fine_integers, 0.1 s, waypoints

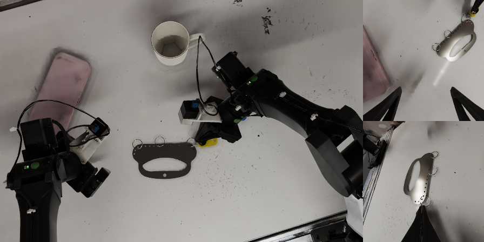R 307 -28 28, -27 73 -63, 90 -4 -43, 1. L 326 222 80, 10 -36 -93, -85 -51 11, 92. Camera 189 55 1197, 14 -4 -99, -29 -96 0
30729,-2762,2804,-17834,-14086,-3399,113,32576,22188,8016,24884,-13777,3859,9168

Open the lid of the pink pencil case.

33085,-3265,2204,-16867,-14586,-1837,0,38520,24569,10016,28375,-10670,2298,9260
